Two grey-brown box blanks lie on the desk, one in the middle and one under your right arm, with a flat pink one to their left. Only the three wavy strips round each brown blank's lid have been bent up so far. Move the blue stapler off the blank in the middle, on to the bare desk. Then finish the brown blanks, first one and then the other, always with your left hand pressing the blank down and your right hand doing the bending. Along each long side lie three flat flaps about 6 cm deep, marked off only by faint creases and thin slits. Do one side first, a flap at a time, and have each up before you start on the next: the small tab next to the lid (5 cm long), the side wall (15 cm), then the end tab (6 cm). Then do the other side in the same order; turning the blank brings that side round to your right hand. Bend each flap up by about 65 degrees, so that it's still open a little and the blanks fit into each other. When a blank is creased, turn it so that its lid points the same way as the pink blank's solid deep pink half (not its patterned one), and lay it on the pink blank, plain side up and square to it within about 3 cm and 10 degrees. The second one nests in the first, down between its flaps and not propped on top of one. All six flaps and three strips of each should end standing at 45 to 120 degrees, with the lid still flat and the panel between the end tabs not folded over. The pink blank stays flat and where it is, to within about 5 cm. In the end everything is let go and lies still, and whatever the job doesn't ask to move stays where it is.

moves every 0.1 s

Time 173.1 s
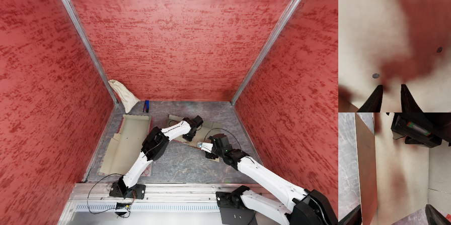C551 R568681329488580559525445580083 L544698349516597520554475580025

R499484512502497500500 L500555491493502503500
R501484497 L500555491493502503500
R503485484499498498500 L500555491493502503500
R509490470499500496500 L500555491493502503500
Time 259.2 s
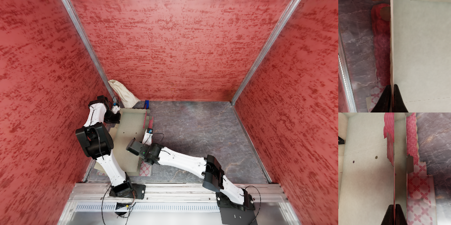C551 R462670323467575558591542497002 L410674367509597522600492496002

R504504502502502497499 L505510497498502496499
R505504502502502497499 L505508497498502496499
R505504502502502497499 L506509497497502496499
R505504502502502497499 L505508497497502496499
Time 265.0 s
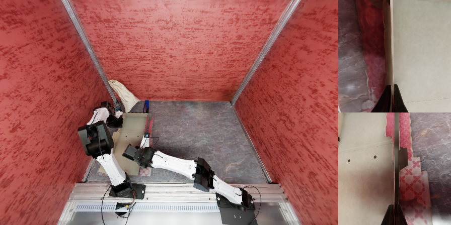C551 R462680322479578559596528496002 L411686366512597520599489495002

R498504499 L501503500
R498505499500500501514 L501503500500500500514
R498504499500500501512 L501503500500500500512
R499505498500500501508 L501502501501500500509
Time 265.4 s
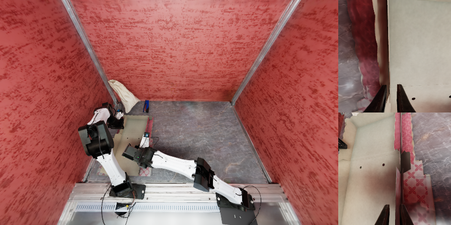C551 R460678324478575563595531496013 L413688363514598515599486495014

R502509494497498498500 L495498509504500502500
R504511491495498497500 L492495513506499503500
R504508490494497497500 L491493514507499503500
R504502490494497497500 L491487515507499503500
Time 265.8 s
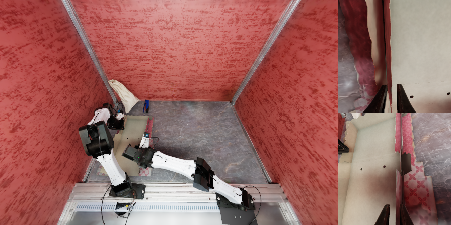C551 R460679324478574563595531496013 L414688362515598514599485495014

R503496491495497497500 L491481514506499503500
R503482493496498498500 L491470514507499503500
R503469494497498499500 L491460515508499504500
R514466494497499499500 L498451511510499505500
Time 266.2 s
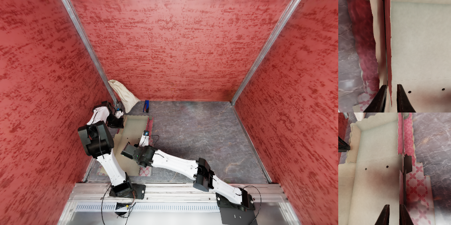C551 R460674323477575562595532496013 L414684363515598515599485495014

R527472492497499497500 L504443508511498506500
R541481490496499495540 L513443504514498508540
R543471490498498500540 L516444504516497509540
R536463493500498505537 L515453502516496509536
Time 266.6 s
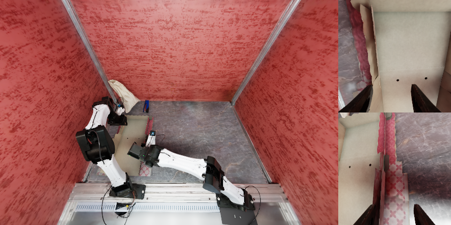C551 R475672321485579560597523494056 L421670361513597520599488492057

R520465495501498508518 L507467504513495508517
R512473496501497507509 L502477507512494508509
R512484495500497505500 L500482510511494507500
R515490494499497503500 L500482510512495507500
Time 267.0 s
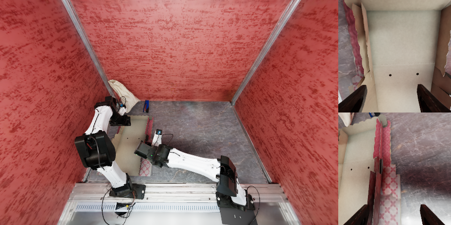C551 R482667320483578560596526494069 L426668358510597522599491492070

R513487496499497503500 L499479512513495507500
R509482497500497505500 L497478513513495507500
R507482496500497505500 L495478514513495507500
R504484496500497504500 L494480515512495506500
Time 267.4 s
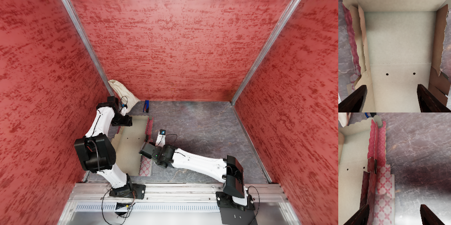C551 R486667320483578560596526494069 L429666357508597524600493493070

R503485496500497503500 L493482514512496505500
R505487496500497503500 L492482514512496505500
R508488495500497503500 L493482514512496505500
R507486496500497503500 L493481515512496505500
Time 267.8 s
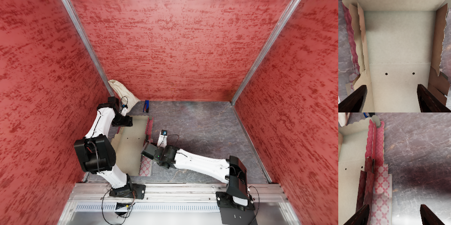C551 R488667319483578560596526494069 L430666356508597525600494493070

R502484497500497504500 L492481516512496505500
R498485498500497504500 L491482515511497505500
R499487497499497503500 L490482515511497505500
R499488496499497502500 L490482515511497505500
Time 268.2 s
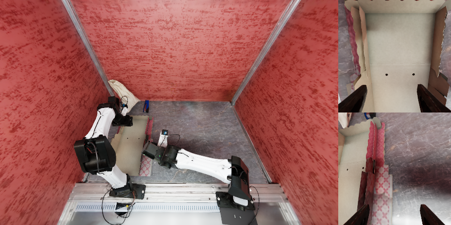C551 R488666319481577561596527494069 L429665357506596527600495494070

R499488496499497502500 L492484514510497504500
R500489497500498502500 L494488511508498503500
R500491498 L496494508505498502500
R500496499 L497498505
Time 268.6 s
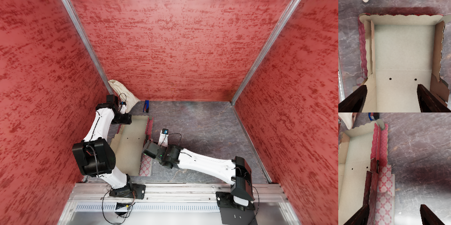C551 R488663319478577560595530496069 L428662360502594535600499496070

L499500502
R500502499
R500502499
R500502499
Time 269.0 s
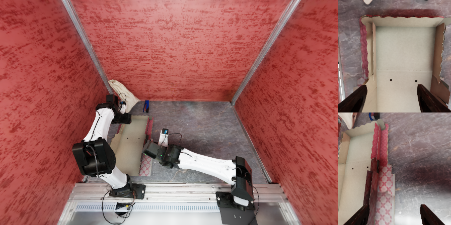C551 R488663319478577560595530496069 L427661361502593536600499496070

R500502500
hold
hold
hold
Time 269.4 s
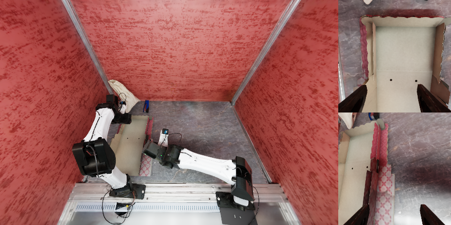C551 R488663319478577560595530496069 L427661361502593536600499496070

hold
hold
hold
hold
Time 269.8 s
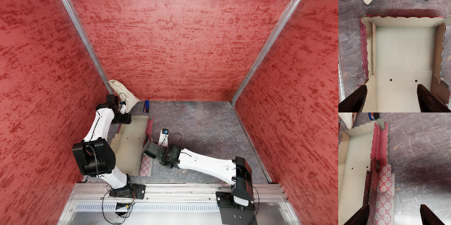C551 R488663319479577560595530496069 L427661361502593536600499496070

hold
hold
hold
hold
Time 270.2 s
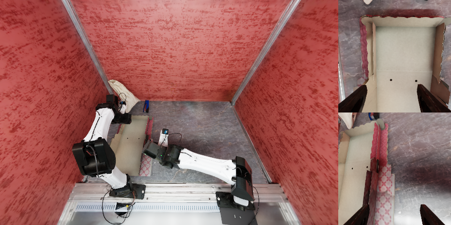C551 R488663319479577560595530496069 L427661361502593536600499496070

done
